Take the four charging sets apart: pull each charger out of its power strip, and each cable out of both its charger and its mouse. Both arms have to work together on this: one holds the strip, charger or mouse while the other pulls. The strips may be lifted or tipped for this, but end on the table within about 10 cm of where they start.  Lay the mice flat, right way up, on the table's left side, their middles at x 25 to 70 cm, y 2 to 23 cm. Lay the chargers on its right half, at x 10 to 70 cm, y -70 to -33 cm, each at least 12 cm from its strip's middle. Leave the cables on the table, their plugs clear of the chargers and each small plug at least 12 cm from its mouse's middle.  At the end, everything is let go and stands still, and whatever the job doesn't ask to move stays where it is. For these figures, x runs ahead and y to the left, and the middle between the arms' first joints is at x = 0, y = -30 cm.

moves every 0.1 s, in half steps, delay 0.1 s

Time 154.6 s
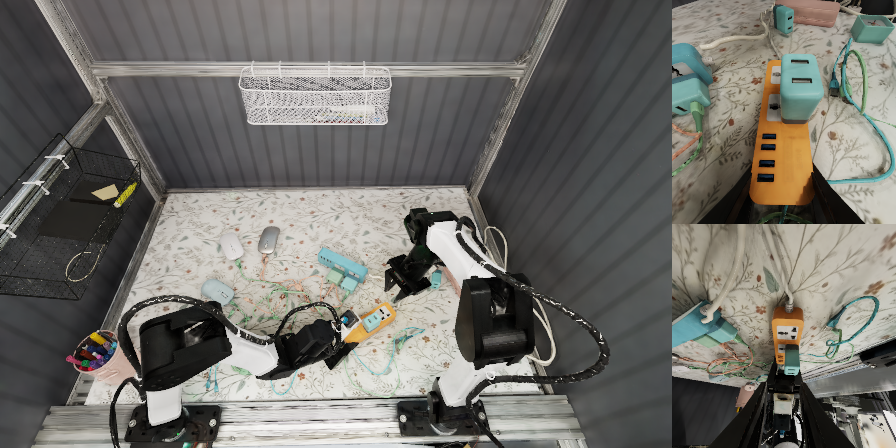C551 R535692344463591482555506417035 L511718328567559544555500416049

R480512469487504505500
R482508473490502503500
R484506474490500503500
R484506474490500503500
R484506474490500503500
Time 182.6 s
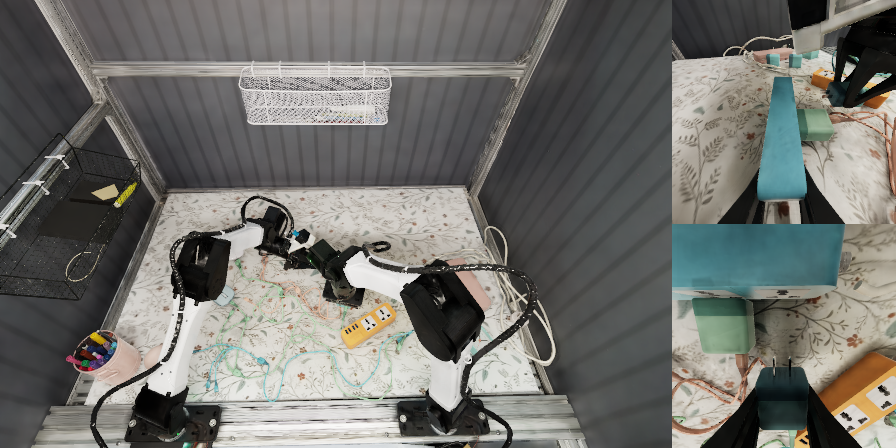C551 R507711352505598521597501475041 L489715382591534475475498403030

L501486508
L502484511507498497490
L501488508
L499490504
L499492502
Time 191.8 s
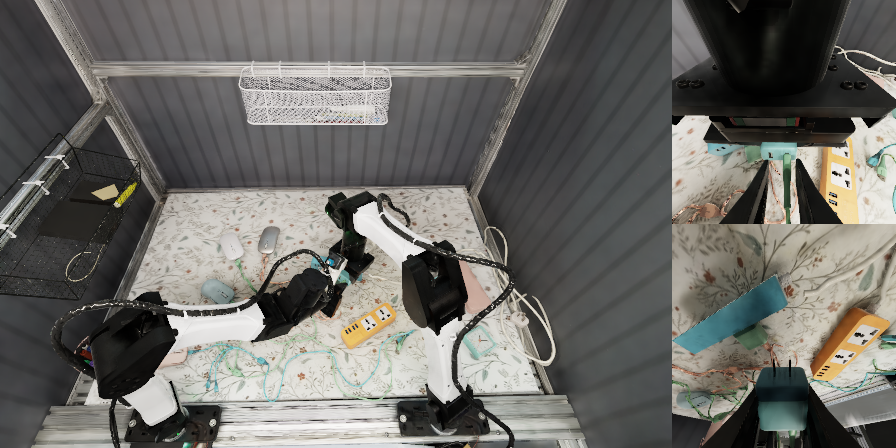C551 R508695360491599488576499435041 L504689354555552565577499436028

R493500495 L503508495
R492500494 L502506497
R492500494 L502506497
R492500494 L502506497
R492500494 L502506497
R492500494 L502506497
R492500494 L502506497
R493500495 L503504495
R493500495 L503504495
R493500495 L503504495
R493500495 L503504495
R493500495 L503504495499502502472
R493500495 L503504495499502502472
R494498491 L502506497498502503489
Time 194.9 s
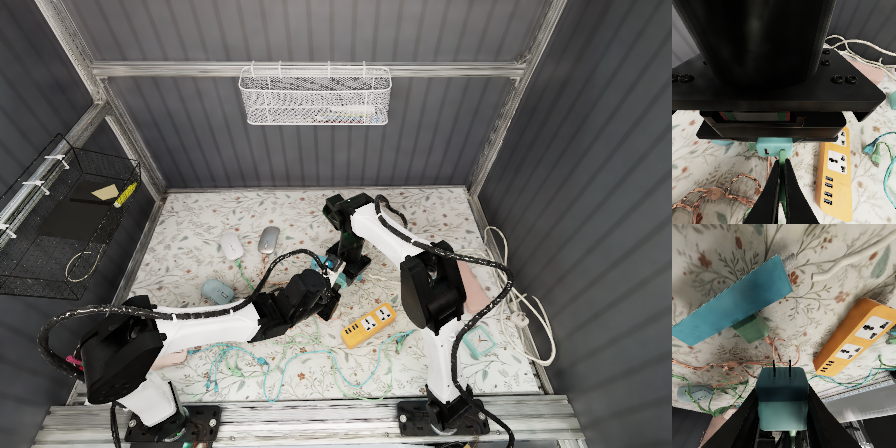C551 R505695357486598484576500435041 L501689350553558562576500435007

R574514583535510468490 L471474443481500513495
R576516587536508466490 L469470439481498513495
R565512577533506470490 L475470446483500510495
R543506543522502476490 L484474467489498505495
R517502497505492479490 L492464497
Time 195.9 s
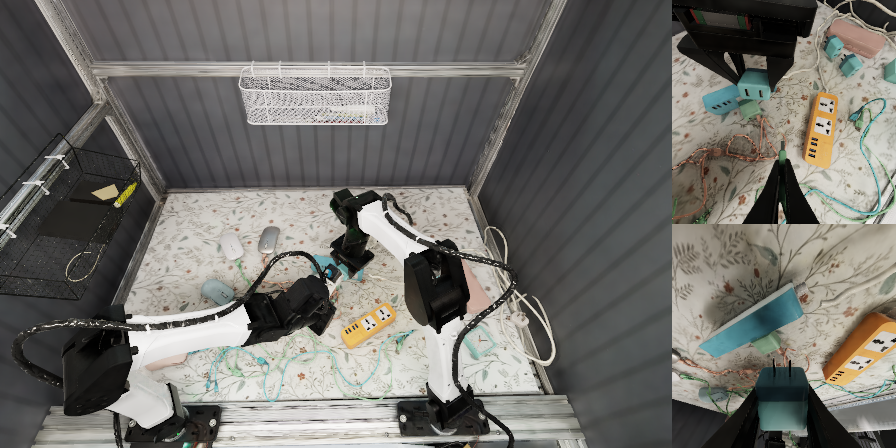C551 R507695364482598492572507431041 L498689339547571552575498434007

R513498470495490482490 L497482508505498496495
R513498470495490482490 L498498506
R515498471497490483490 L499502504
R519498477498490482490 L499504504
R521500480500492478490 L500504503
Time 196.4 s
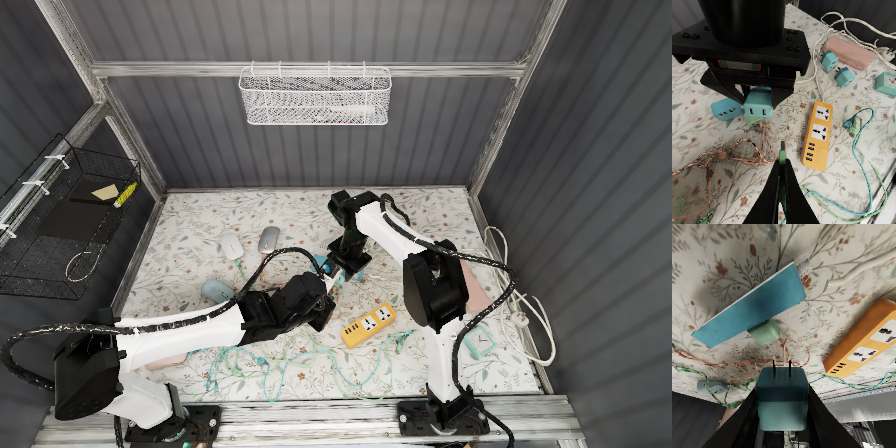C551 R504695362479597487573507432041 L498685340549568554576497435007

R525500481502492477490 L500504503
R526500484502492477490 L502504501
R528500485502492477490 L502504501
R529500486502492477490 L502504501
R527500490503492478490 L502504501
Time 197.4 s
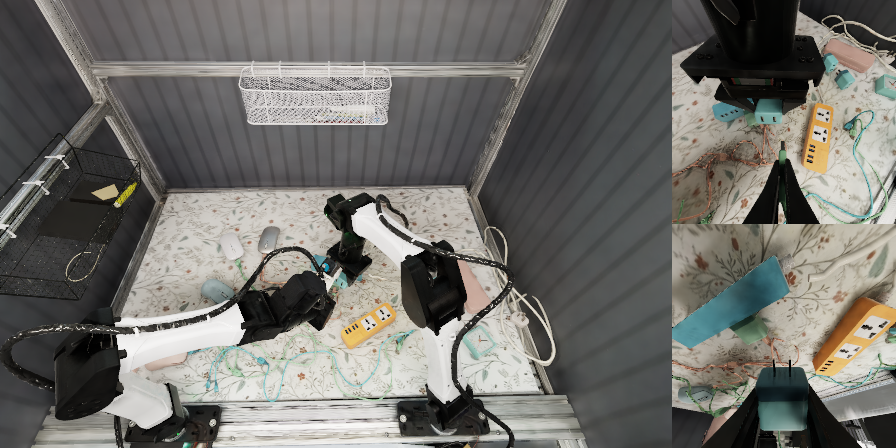C551 R506695358488598485575499434041 L498684340549568555576497435007

R504496505 L500504497
R499496504
R499496502
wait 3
R525498517504494501490 L494524498
R549500534510486497490 L490544498
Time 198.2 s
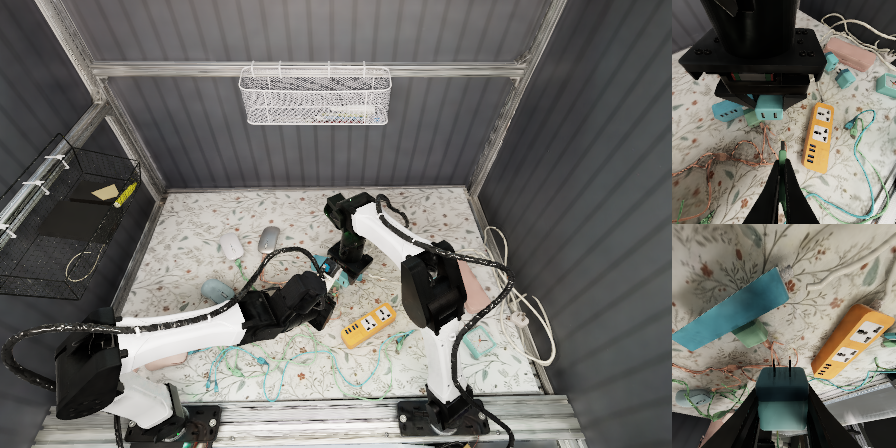C551 R507695359489599487577499436041 L498685340549568555576498435007

R567502547513480495490 L485562497502500501495
R580504556516478491490 L485566497
R579506558517474493490 L489560502
R575506557517470493490 L491554506506500495495
R574506559520470492490 L493546507506500495495
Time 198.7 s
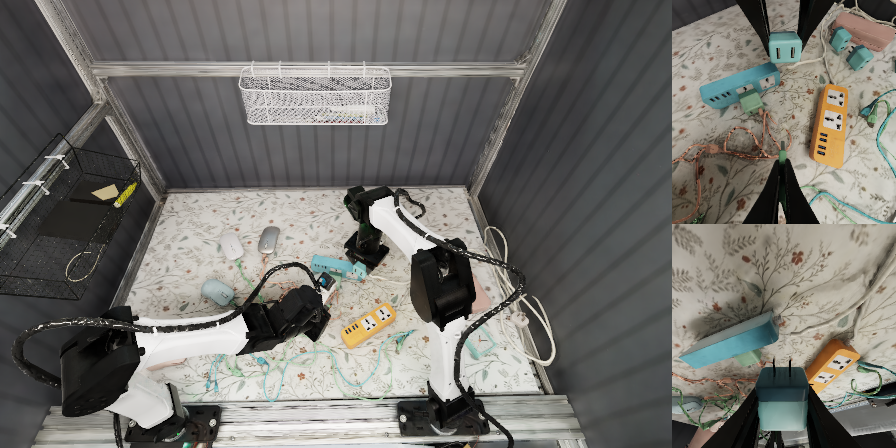C551 R522695368493600493583501444041 L494699338547570554576499435007

R575506560520468492490 L493542507506500495495
R574508562520470492490 L497536508506500492495
R576508563520470492490 L497530508506500492495
R576508563520470489490 L498526506505500493495
R573508563520470489490 L499522504503500495495
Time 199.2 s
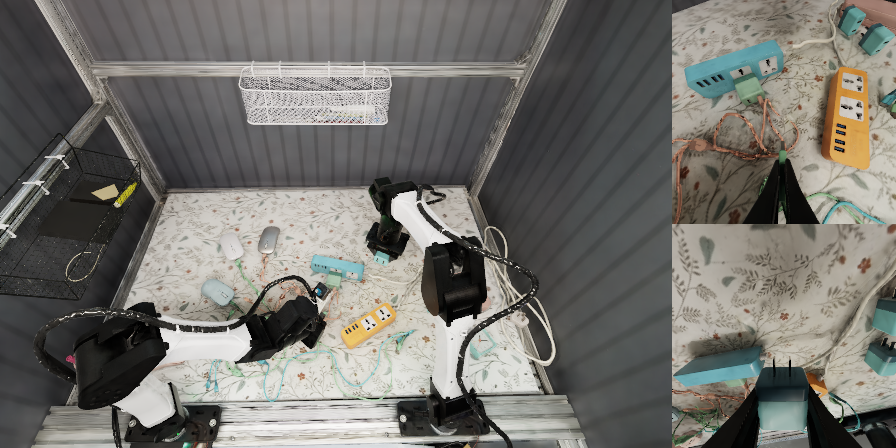C551 R537695378498600502591503458041 L491708338548568555575500434007

R573510566520468489490 L501520506503500495495
R574510569520468492490 L499522504
R574512572519470491490 L499522504
R573520573519468491490 L499520504
R572528575520468489490 L499516504
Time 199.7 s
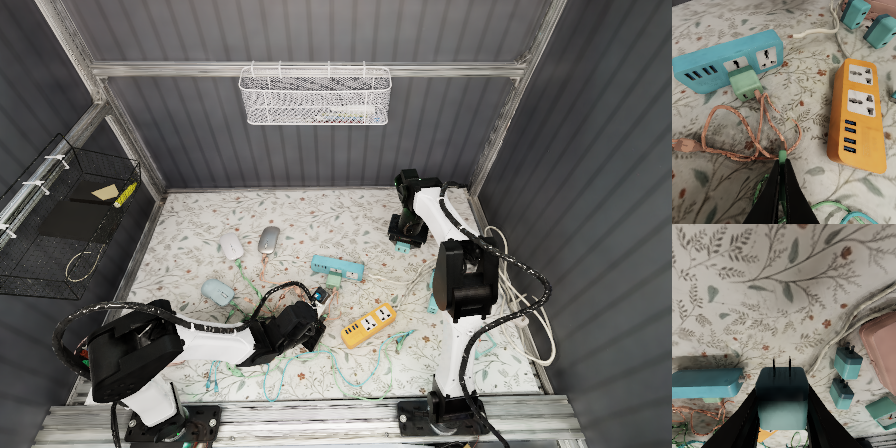C551 R552693387501599513596503473041 L492713339549567556575500434007

R566538570517468490490 L498516503
R551562570511476491490 L498510503500500497540
R538580571506482495490 L496508502498500499540
R527588570505488496490 L496506502498500499534
R517598556504492498490 L496506499498500499508
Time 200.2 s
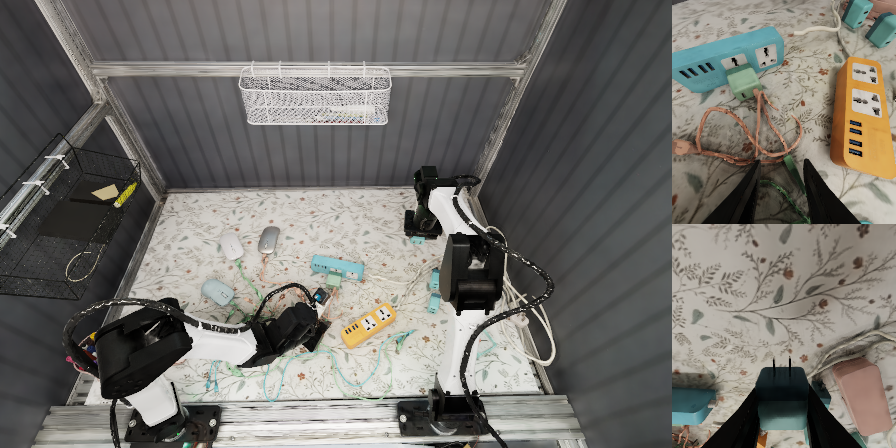C551 R562700397503598519599500486041 L492714339549566556575500434048

R511600544506496499490 L497506498
R504592532 L497508498
R502594521 L497506498
R502588514 L498504499
R502582511
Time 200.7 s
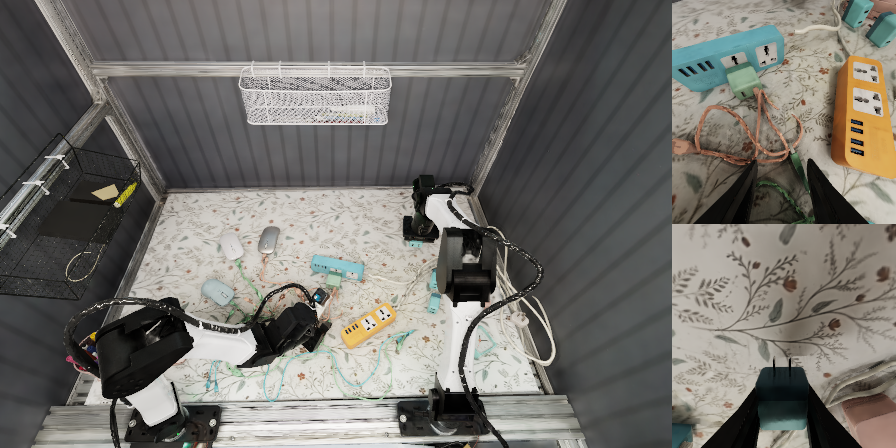C551 R563710401503598522599499488041 L492714339550566556575499434052

R503566510 L495472494
R503556507 L490442490
R503548507 L489428488
R503546502496500502519 L489408488
R503546500494500501519 L490406486
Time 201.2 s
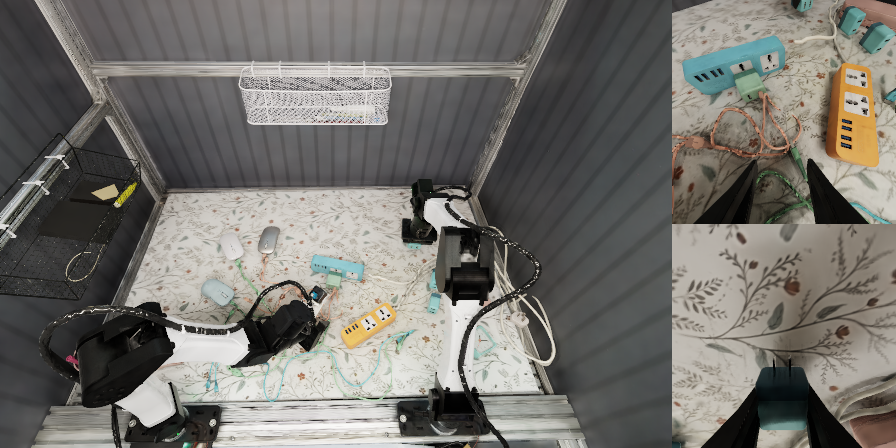C551 R563714403503597523599500488041 L490708338550566556575499434052

R503548500494500501518 L489418485
R501542498 L484420501499506502500
R501528496 L477428516500510500500
R500510497 L474446533502522497500
L477456547507532493500
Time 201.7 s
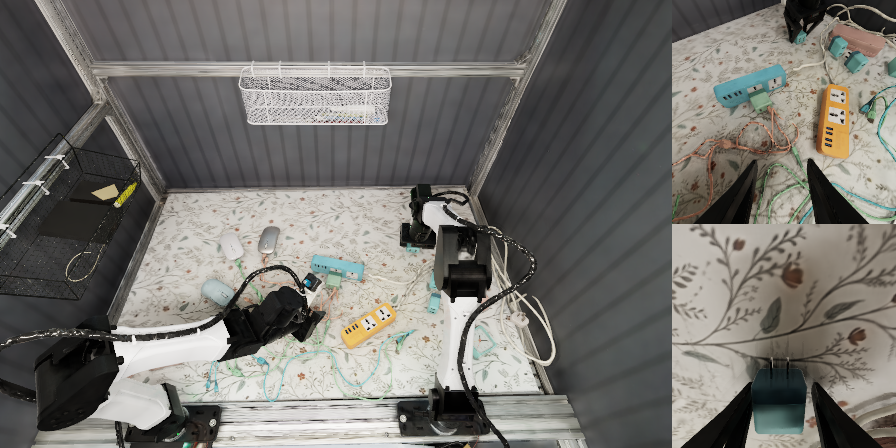C551 R563719403503598521599499488059 L486694341553565555574497433052

R498474499 L485470556511542488500
R498448496 L496474558513550485500
R496420488 L507478549514550483500
R495392482 L514480539513550485500
R492368480 L519468535515548481500
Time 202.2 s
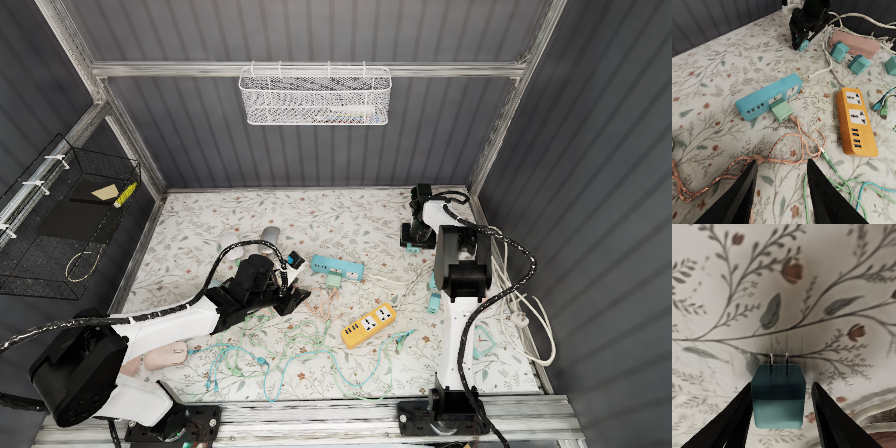C551 R563717401503598518599499489059 L478696354564562545561495421052

R493378485507500500500 L523458526515538481500
R472390478509502501500 L520458531517534483500
R454408465504504501500 L516462533514534483500
R438418452 L510468546513534485500
R421434445500506500500 L504470549513534485500
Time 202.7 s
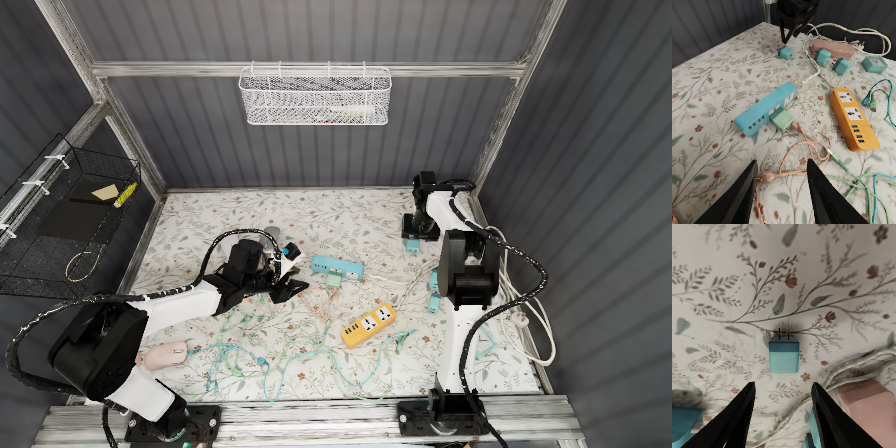C551 R559702398502598521599500489059 L478694362576555536547494412052

R417452444500508500500 L505472542513538485500
R420466447500510500500 L505472538513538485500
R447470461503510500500 L508476520509532487500
R448468463504512498500 L506480516508532489500
R442464464506512499500 L503484519505532489500
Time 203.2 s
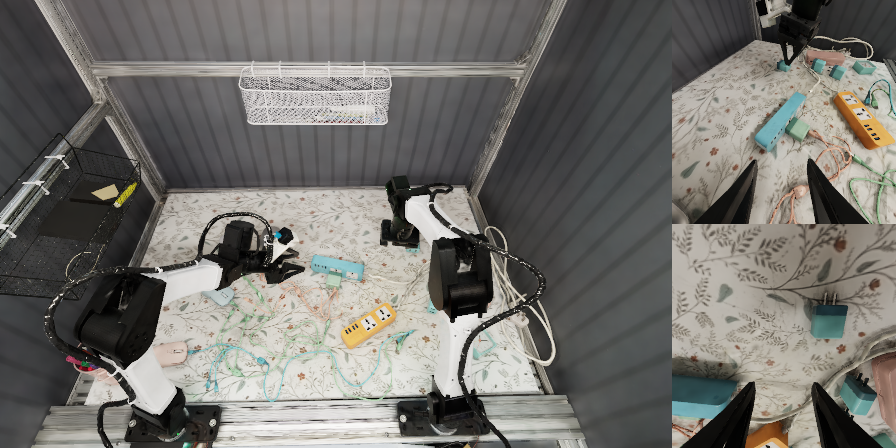C551 R544701390502598518599500489059 L476693371583547528534497406052

R430464461506512499500 L499486533505534489500
R442464467507510500500 L498488520502526490500
R442464467507510500500 L499490516501528491500
R444466465507512500500 L501488513501530488500
R433464463508514499500 L498488528502534487500
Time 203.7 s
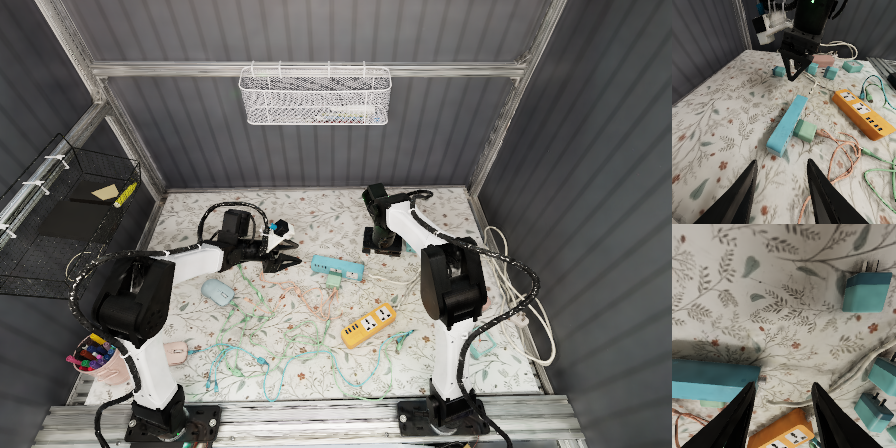C551 R532701383503598517599500486059 L475693379589542518521499402052

R444466468507510500500 L496490517500526490500
R442466467507512500500 L497498505497528490500
R444466465506512499500 L502500497497530490500
R437466461506514499500 L504504505498532489500
R447466468506510499500 L501504498495526489500
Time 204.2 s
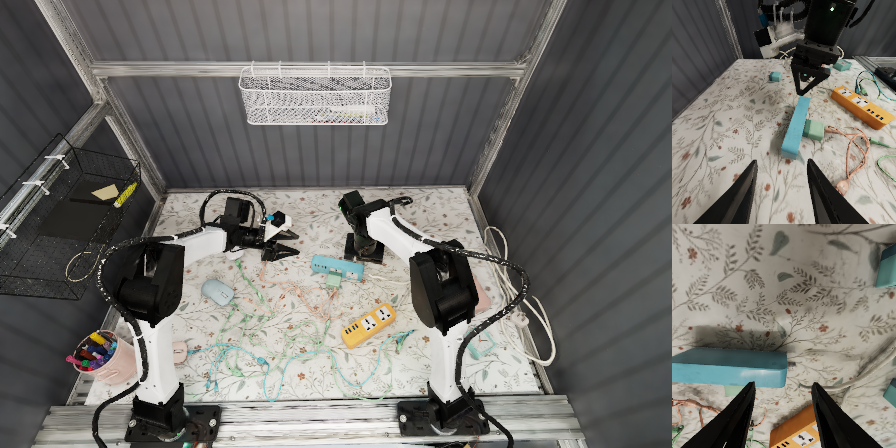C551 R519701377503598518599500483059 L474693386592538507507503400052

R445466467506512499500 L502510490493526493500
R447466471506512499500 L507514480492528494500
R445466471506514499500 L511516484492530494500
R445468474506510499500 L508516479489526495500
R459486481504510498500 L508518471486524495506
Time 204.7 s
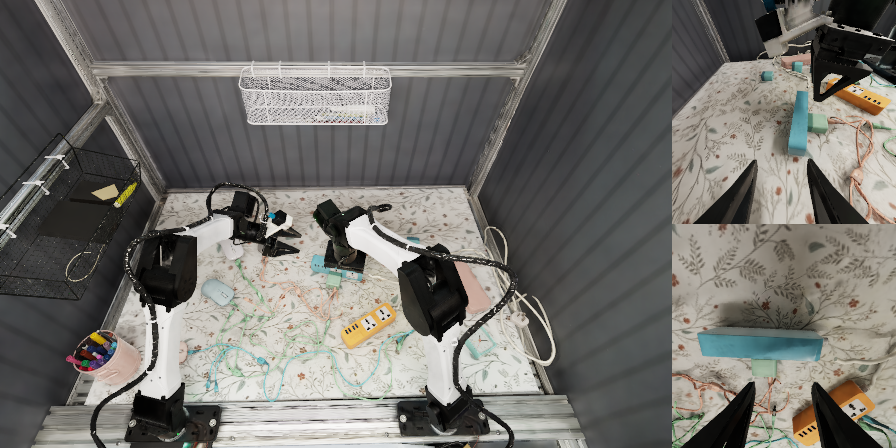C551 R506699370502598519598501481059 L474698390593537495493505400052

R478504490502510497500 L509512467486522495506
R486514495502510494500 L509508470489520495500
R490512498503508495500 L509504470487518494500
R488510496503506495500 L511500471487514494500
R490508498504504498500 L512498472487514494500
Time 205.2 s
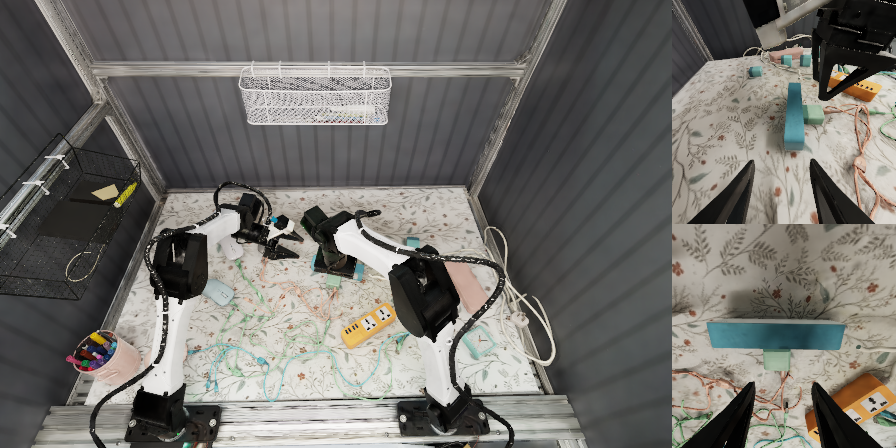C551 R501701368503598519598501478059 L474703389592538486483505402058

R492510497502504497500 L512496472486512495500
R492512497502504497500 L514496476487512494500
R491512496502504494500 L513496475485510494500
R495508494502502494500 L512494476485508494500
R496502495 L512488476485506494500
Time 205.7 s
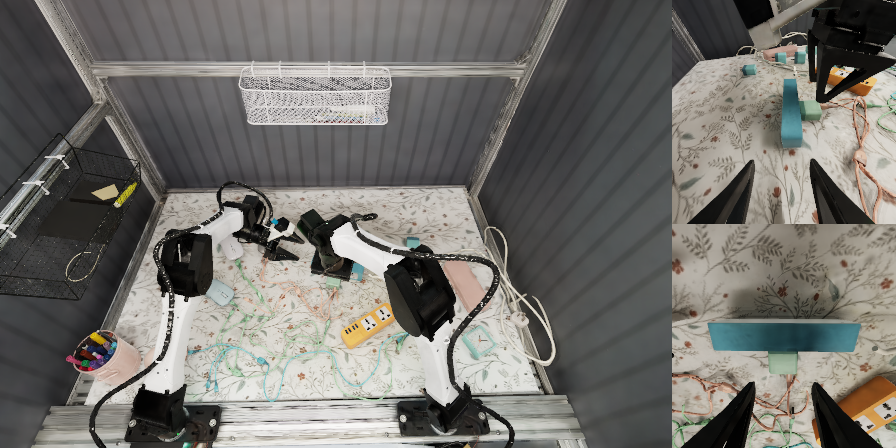C551 R498704368503598520597502477059 L474706389591538481477506403058

R502496497 L510484478486504495500
R504494498 L511482481487504494500
R502494497 L510484482487504494500
R503494495 L510486482487502494500
R502494497 L507494483488502496500
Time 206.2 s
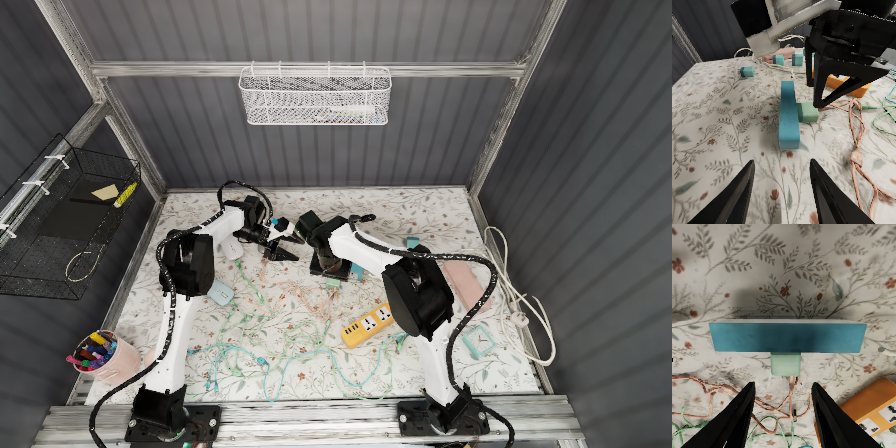C551 R498705368503598520597502477059 L475704388591536479476504403058

R502496497 L504498488491500499500
R504496498 L500502493493500500500
R503496500 L498504496
R500496500 L497504498
R500496500 L497504500
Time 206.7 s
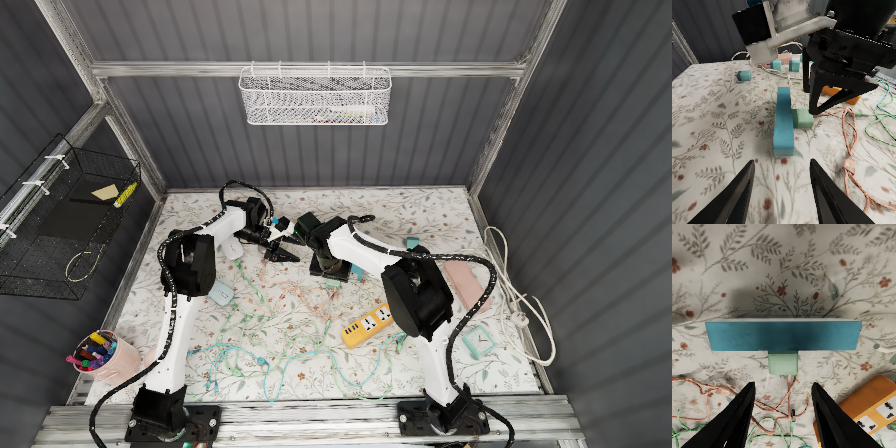C551 R498704368505598521597500476059 L476703386591534477475500403058

R499496502 L499504502
R498496503 L500504500
R496496502
R496496502
R496496502
R499496502
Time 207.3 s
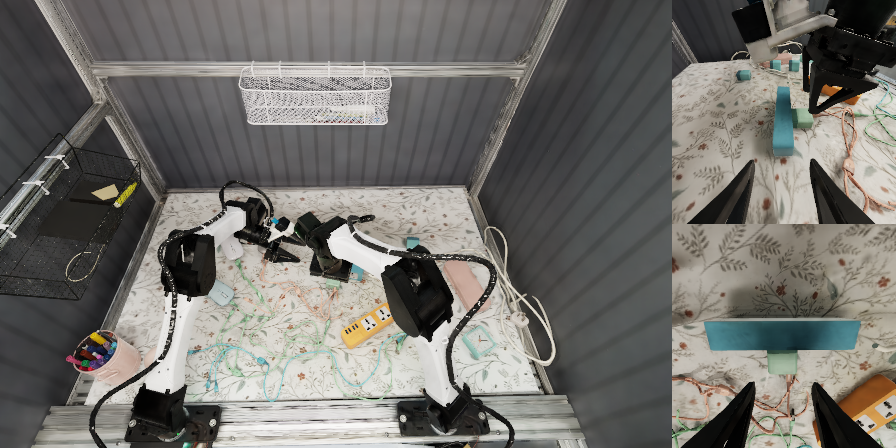C551 R498704368506598521597500476059 L476704386591534477475500403058

hold
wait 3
R501528506 L516512499
R505558511 L531524495
R506558509 L531520495
R509570509 L536512498
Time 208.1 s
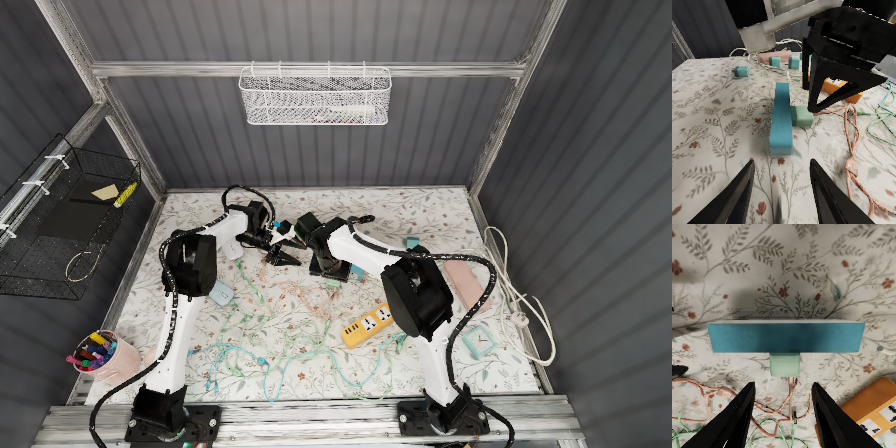C551 R498707368505597522597501476059 L478709384591534476475497403058

R509570511 L537504504507500497500
R509566511 L534504504507498497500
R509562511 L533502506507498497500
R507546507 L531494507508498496500
R507532505 L532486510510500497500
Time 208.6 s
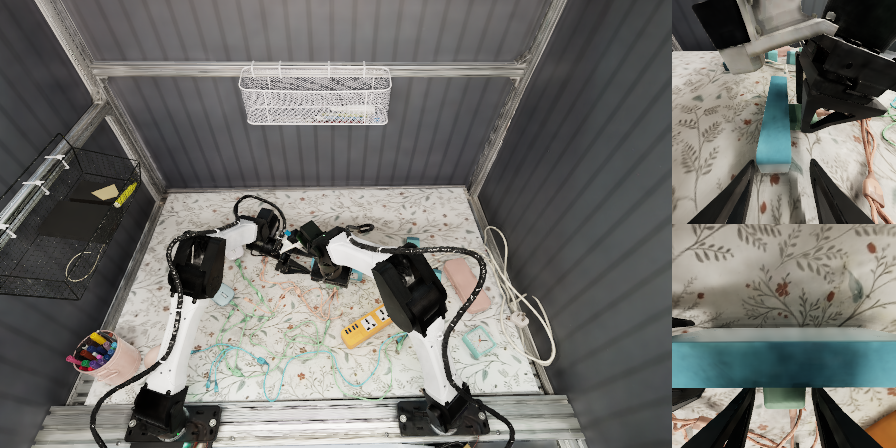C551 R498716370505598521597500476059 L484714382591534475475496403058

R507524500 L528484509510498497500
R510522497 L525482510508498496500
R511524495 L521482508507498497500
R512524494 L520476509510498497500
R511520495 L515474510510500497500
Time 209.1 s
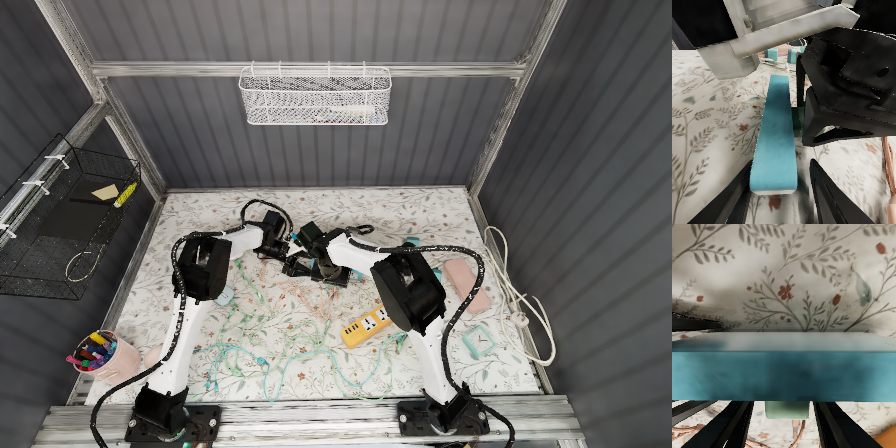C551 R499717370505597522597501476059 L488717381591533475475496403058

R504512498 L510472510510500497500
R501506498497500500460 L508468513510500497500
R498502499499500502460 L505468513510498497500
R498500499499500502460 L505468513510498497460
R498500499499500502460 L505468513510500497460
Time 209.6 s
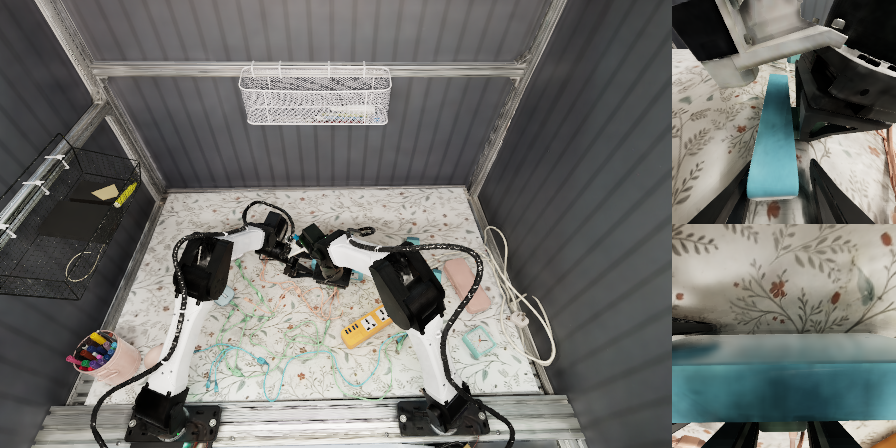C551 R499719370505598521597500476041 L489717381591533475475496403041

R498500499499500502460 L505468511508500499460
R500500500499502502460 L503468502504500498471
L503468502504500498471
L503470502502500497471
L503470502
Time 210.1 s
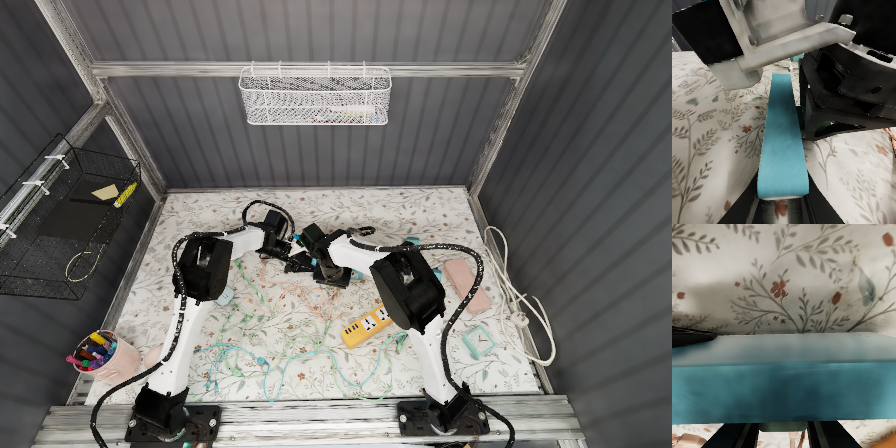C551 R499719370505598521597500477041 L489717382591535477476499403030

L504472501
R498500474491498499490 L503468510506500495490
R497500452482496497490 L502464518510500492490
R498498430475496497490 L501460527516498491490
R502498413467494494490 L500454534520498489490
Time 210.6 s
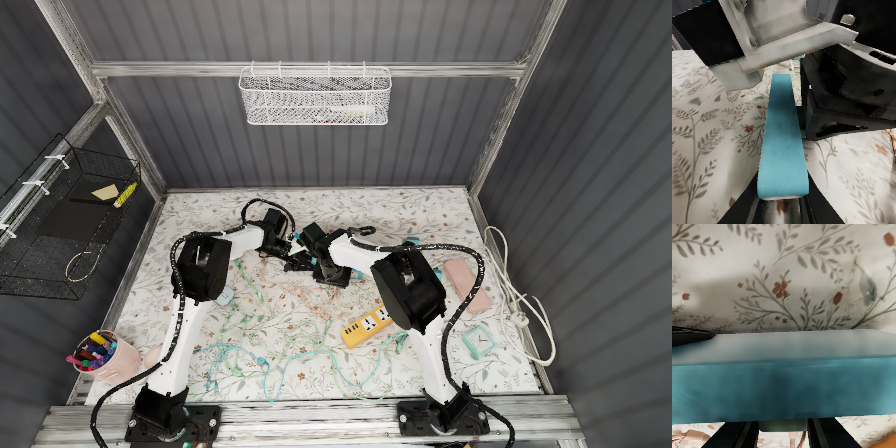C551 R499718370503598520597502477041 L488716382590537478476499403030

R503496397461492492490 L499450543524498490490
R503498377454490492490 L502446550531496490490
R502500367451490490490 L501442562537496489490
R502500357448488491490 L498438572544494487490
R503506360448486491490 L498444572542494488490
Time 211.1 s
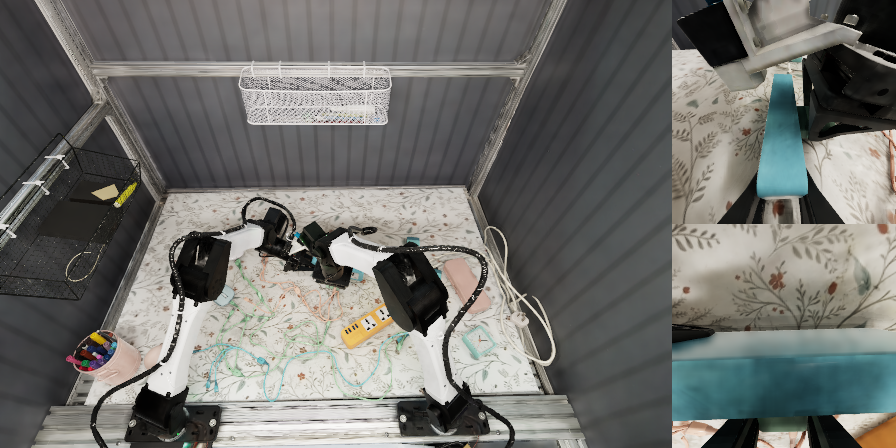C551 R499716368503598518597502474041 L489714381590537477476498403030

R503508363449484489490 L497448574542494488490
R497502371461486490490 L499460558532496489490
R493494378470488491490 L501468547527496490490
R491490384477490491490 L502474538521498490490
R489492390476488493490 L499476543521496490490
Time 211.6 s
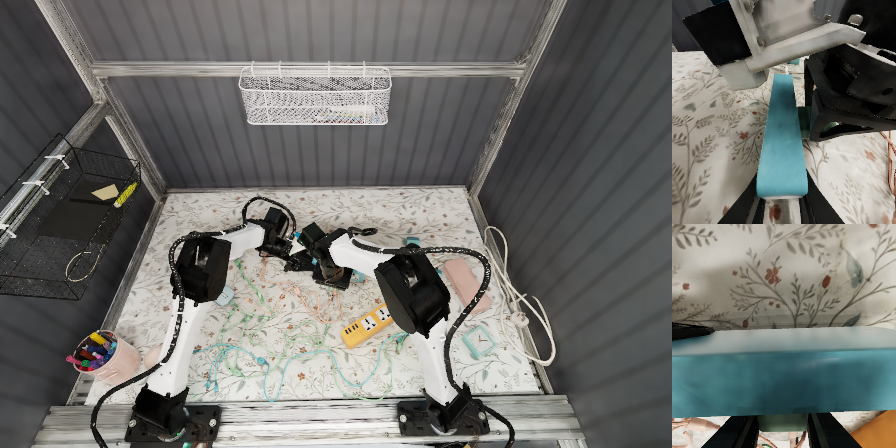C551 R499715365503598517596501474041 L489714381590537476475498403030

R492490424487492494490 L498482530516498491490
R502474477504502498490 L498504513506500495490
R507472490508504499490 L498512506502500494490
R500464500514504500490 L498520499496502495490
R497456508520504502490 L498526496495502497490
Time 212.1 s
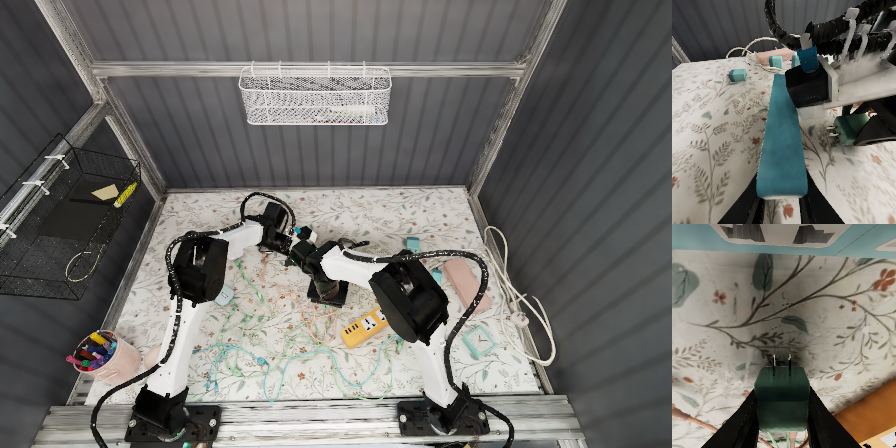C551 R497718353506599509597496478041 L490709383591535478476503403030

R494454513522502503490 L499532492494502498490
R492456514522502503490 L499536492494502498490
R495460514520502502490 L497538493
R496464512516502501490 L496538495
R497466508514500500490 L495540497
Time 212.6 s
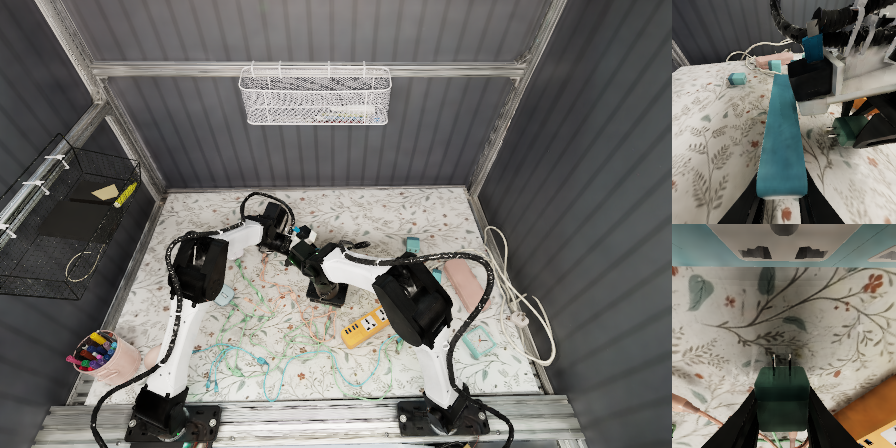C551 R496716353505599514597498476041 L490708383592533477475502403030

R497466508513500502490 L494540498
R497466508513500502490 L494540498
R497468508510500502490 L494540498
R498480506507500500490 L495540497
R500494503 L496540495
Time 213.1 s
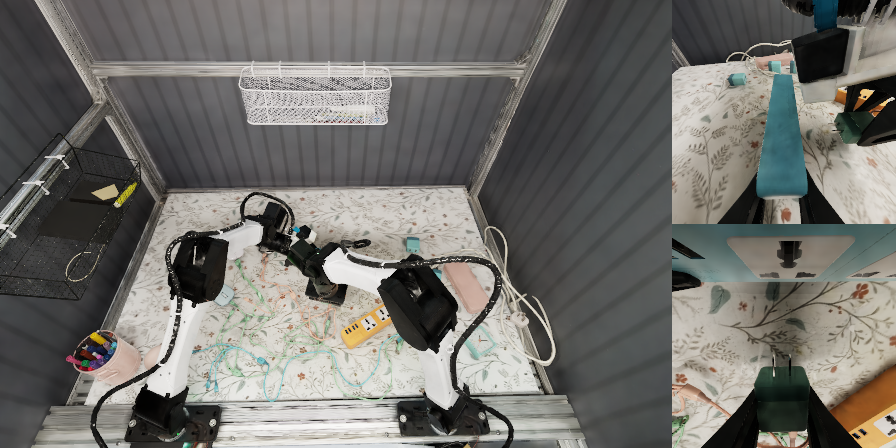C551 R496712354504598520597501476041 L490708383592533477475502403030

L497538493
L498534496
L498520499
L499506502
L500496503
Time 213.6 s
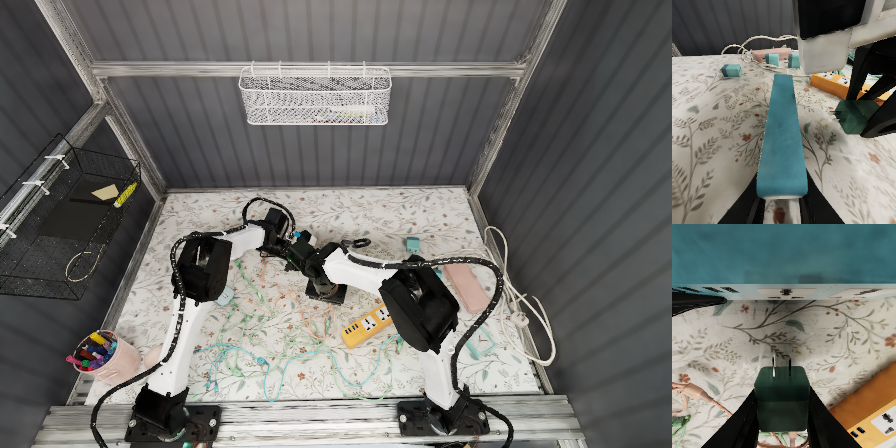C551 R496711355505598521597500476041 L490714381591533476475498403030

L500494503
L499496502
L499496502
L500496500
L499496502
L500496500
L500496500
L499496502
R504498505489512505490 L499496502500500500529
R510496510480524511490 L499496502500500500529
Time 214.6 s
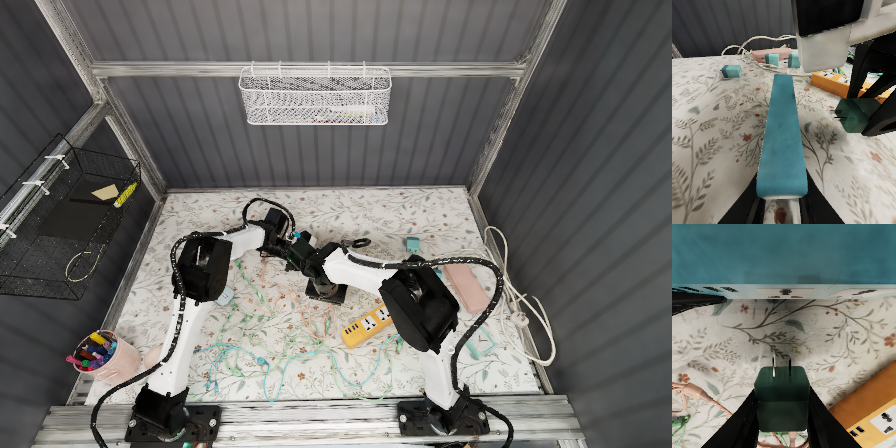C551 R496711354505598520597500476041 L490714381591533476475499403031

R515498510472534515490 L499496502500500500526
R524504507465540515490 L500498503
R522510496464538514490 L485472507502490504500
R514508490466532513490 L472446512502482504500
R511508488469530513490 L460422516502476504500
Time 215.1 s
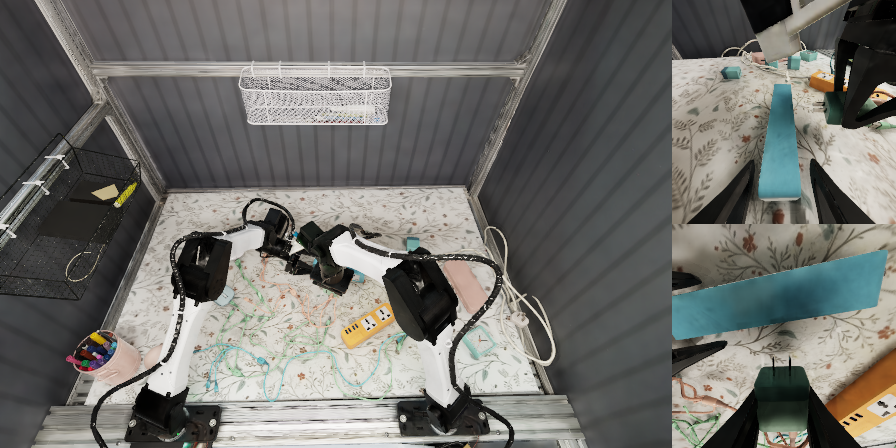C551 R498708359500600509590504457041 L489713380592532476475498403058

R508504489469528513490 L452404530506470502500
R509502491469530513490 L452406534508468503500
R510502490469530513490 L452418530502466504500
R510496490472526512490 L464426516500462507500
R508492489475520512490 L474426502498454510500
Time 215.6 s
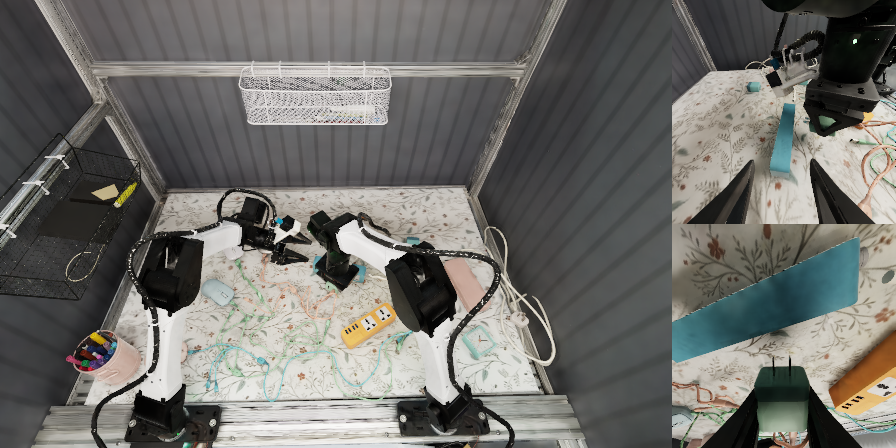C551 R500707360492600495580503440041 L480693382595530492492499400058

R505494489480514508490 L484444501499462509500
R504490488484508506490 L505448493500458510494
R505486486486504502490 L520458482502452511494
R505490486489504502490 L518482481498460510500
R505486489489504502490 L527468480500456510495
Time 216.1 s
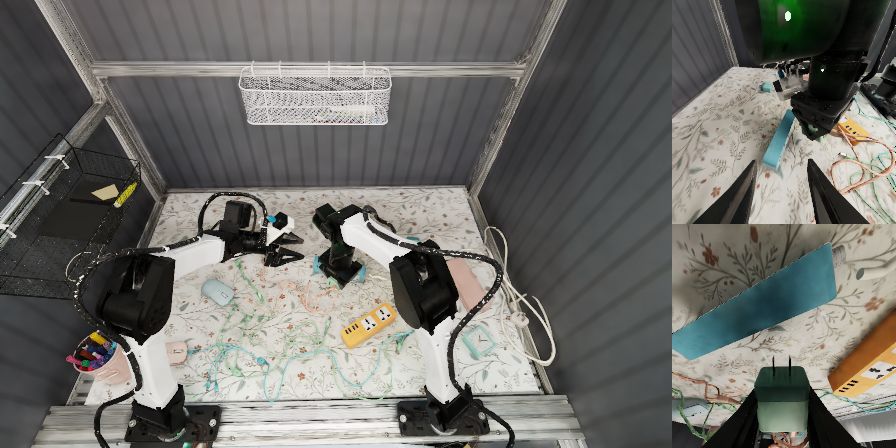C551 R501702360489599492577503436041 L480685372593536509512495401053

R505484489490504500490 L524460487503450510495
R504484491492502501490 L512474489501452508500
R506482492492502501490 L517464483503450507495
R506480487490502500490 L520462482503446507495
R505480489492502501490 L511474488500452507500
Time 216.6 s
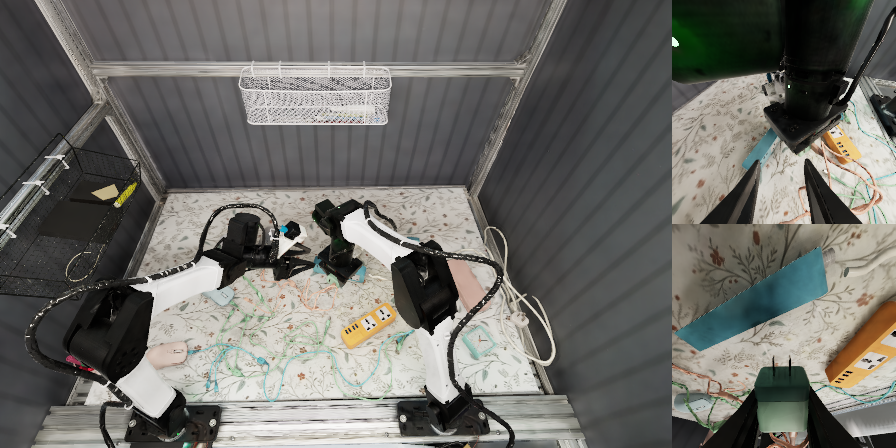C551 R501699360490599491577502436041 L485679364588541524529496404045

R504490491492502501490 L511464484501448508495
R505500489492502501490 L511464481500442507495
R505502489492502501490 L499480487497448508500
R503502492493502503490 L503480478496446509495
R503502492493502503490 L500480476493440510495
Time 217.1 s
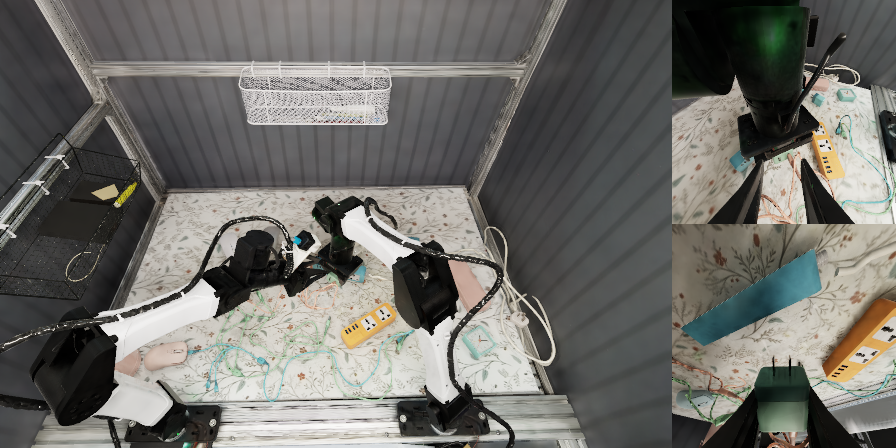C551 R501697360490599490576501436041 L493671353579545541547498412037

R503502495493502503490 L492488487496444509500
R503502495 L498486486497446508495
R501502496 L498488496500440507495
L500508514502448504500
L503522527504460501500
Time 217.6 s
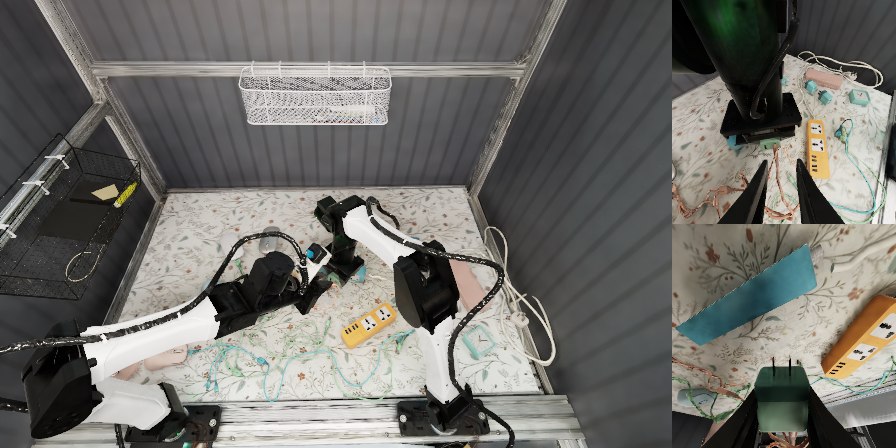C551 R501697359489599487576500435041 L496671344566552553564498423030

L496536544506470499500
L492528546506474499500
L494520537508480496500
L496514537509482494500
L498516535509482494500
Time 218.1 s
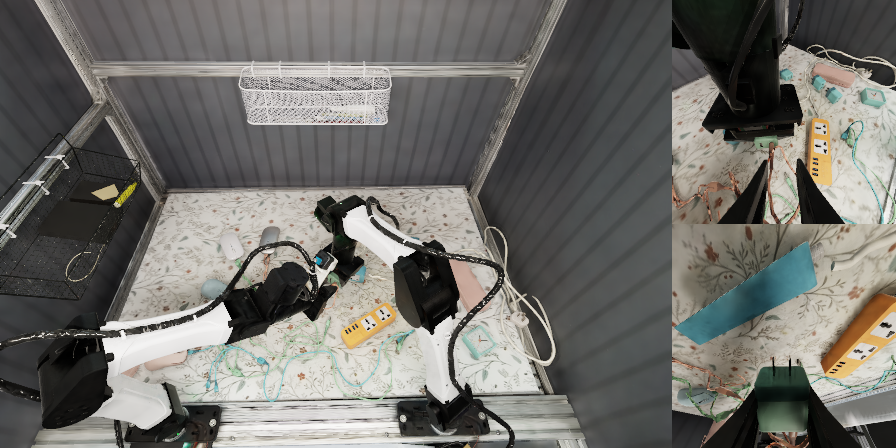C551 R501697359488598487576500435041 L498677345561554558569499428030

L496520534508484496500
L496518534508484496500
L495514531508484496500
L497514532508484496500
L495514531508486496500
